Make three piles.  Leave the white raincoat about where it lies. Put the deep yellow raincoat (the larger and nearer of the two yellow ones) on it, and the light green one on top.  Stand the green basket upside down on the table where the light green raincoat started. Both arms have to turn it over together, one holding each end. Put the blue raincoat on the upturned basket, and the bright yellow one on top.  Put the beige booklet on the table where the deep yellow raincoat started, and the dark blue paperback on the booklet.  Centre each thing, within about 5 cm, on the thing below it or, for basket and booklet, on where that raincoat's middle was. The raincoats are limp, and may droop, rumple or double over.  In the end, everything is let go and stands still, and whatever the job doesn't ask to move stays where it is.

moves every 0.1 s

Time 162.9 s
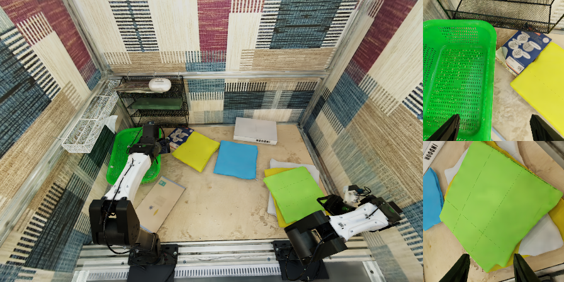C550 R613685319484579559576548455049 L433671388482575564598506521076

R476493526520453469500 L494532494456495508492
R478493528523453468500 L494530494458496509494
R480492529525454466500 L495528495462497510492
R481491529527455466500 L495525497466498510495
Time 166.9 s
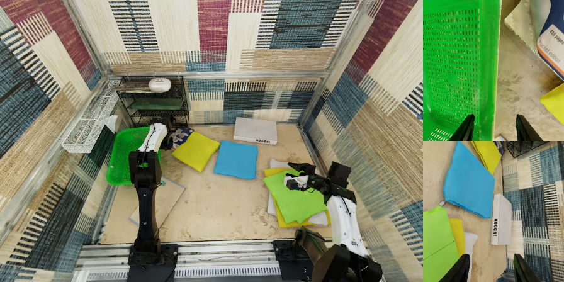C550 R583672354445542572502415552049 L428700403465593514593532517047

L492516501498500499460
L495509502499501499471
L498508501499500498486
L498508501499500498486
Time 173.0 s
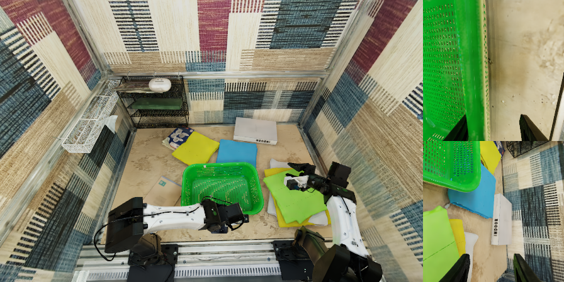C550 R583672354445543572502415552049 L509704311518593532501533406055

L499496499
hold
hold
L500499502
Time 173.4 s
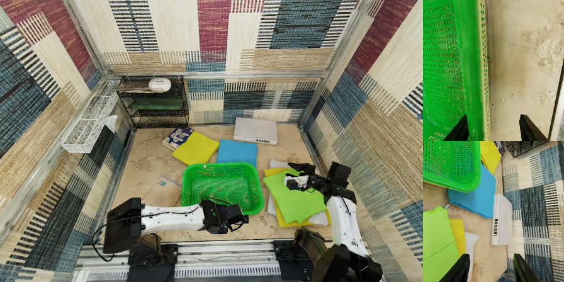C550 R583672354445543572502415552049 L509703311518593533500533406055

hold
hold
hold
hold
R485489505513490499500 L496486488497504501500
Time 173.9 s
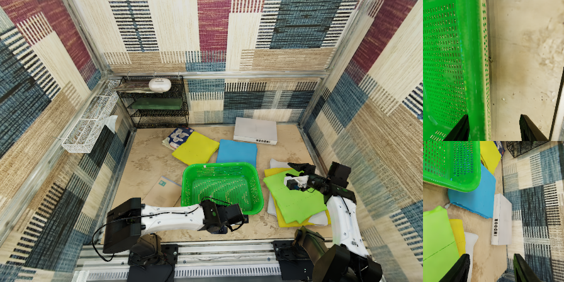C550 R583672354445543572502415552049 L508703311518593533500534406055

R469477510527479497500 L490473476494508503500
R452481507534470497500 L482453485491510493500
R443488504536466497500 L477440500488510481500
R458513499529474497500 L464446522492507473500
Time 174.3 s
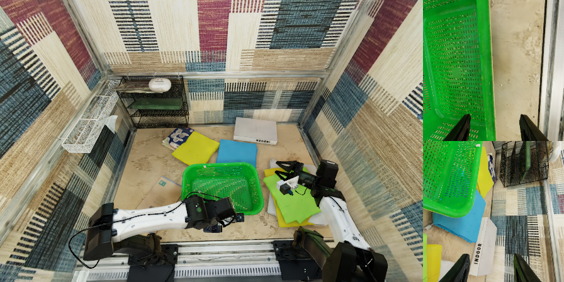C550 R567672355426527561490405530049 L503688310531591528500529404055

R476532497524482496500 L458459534496506470500
R491543495517491496500 L460477533504508471500
R495544496513494496500 L469481532511509469500
R495535496509496496500 L479476530522512467500
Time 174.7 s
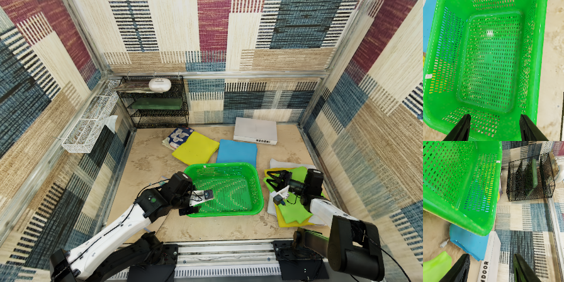C550 R563690352420525555487404525049 L484680324553578535518530406055

R494529496506496497500 L484469532531513466500
R495513497507497497500 L484466532540515470496
R497503500507498498500 L482464532546515474500
R499497501507499498500 L480467529549517482500
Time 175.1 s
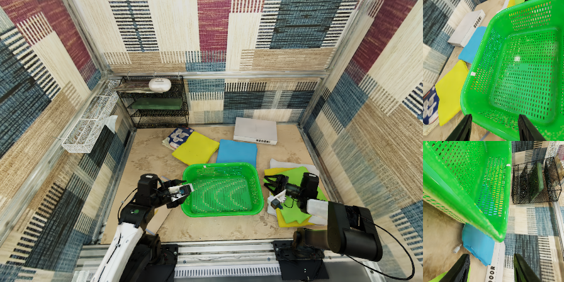C550 R562695351419525553485404523049 L471676336568547557532551420052

R499497501505499498500 L479471525551518489500
R499499499503499499500 L481474520551520497500
L482477517550520503500
L482480515551521510500
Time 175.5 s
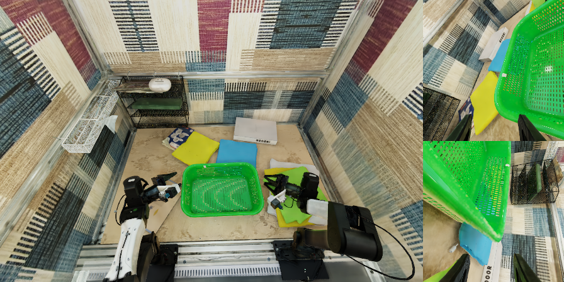C550 R562695352419524553485403520049 L461675345574520564530575441052

L479484514552519516500
L482505508547518518500
L487526502542516519500
L498540494533515516495
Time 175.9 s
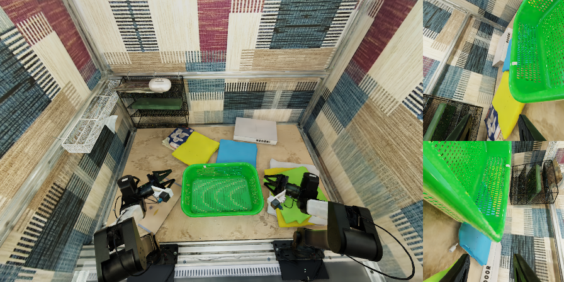C550 R562695351419524554484403519049 L454682351580509559516592464051

L504545491526513514495
L507534490520511510500
L507527491515509507500
L507513491511508504500
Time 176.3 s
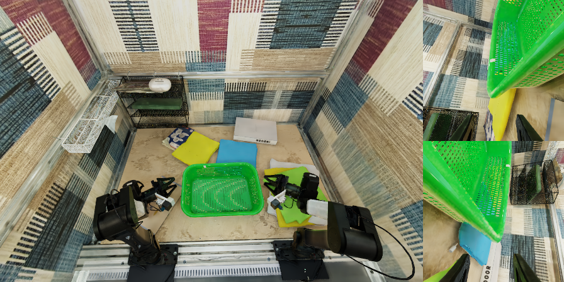C550 R562695351419524554484403519049 L455696350583510555506596474047

L505504492509506503500
L505498492508506501500
L505498493505505500500
L505498493504505499500
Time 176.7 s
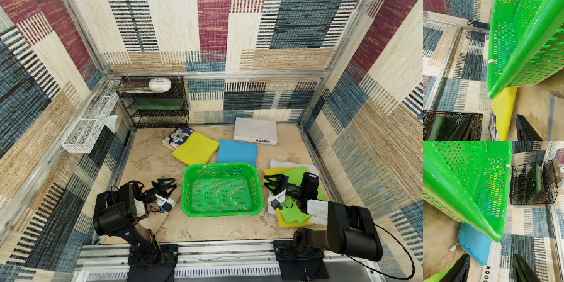C550 R561695351419524554484403519049 L455696350583509554503598480047

L505500492502505499500
L504501493501504499500
L503501495
L502501497
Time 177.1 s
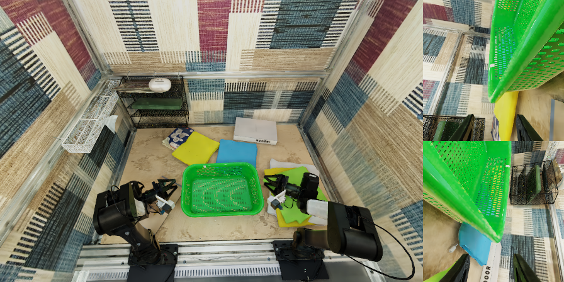C550 R561695351419524553484403519049 L456696348585507552502598482047

L501501498
hold
hold
hold
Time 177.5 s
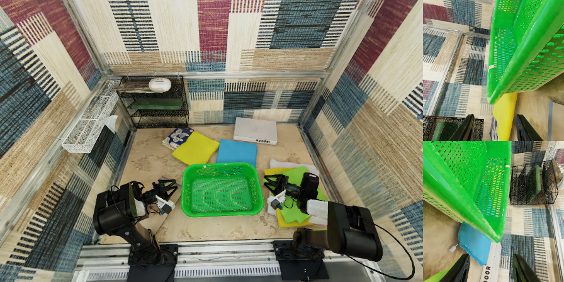C550 R561695351419524553484403519049 L456696348586507551503598481047

hold
hold
hold
R493499497501497501495 L504499499501503500500
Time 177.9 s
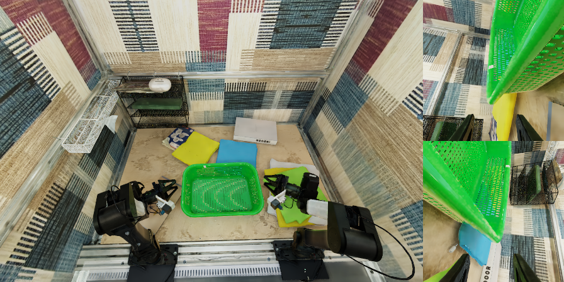C550 R561695351419524553484403519049 L456696348586507551503598481047

R486498493501493501495 L509498496503506500500
R481498490501490502495 L513498495503508500500
R480498491501489502500 L514498495504509499500
R480499491500490502500 L513499496503508499495
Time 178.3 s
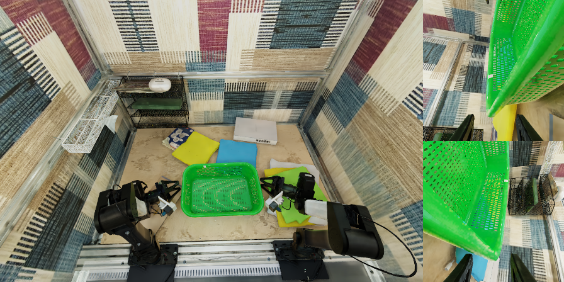C550 R555695348413522544484403517043 L461696346589506544502598482046

R480500492500490502500 L512500497503508499495
R487499496500494501460 L507498499503505500460
R495499499500497501460 L503497500502503500460
R500498502500500501478 L500497502502501500478
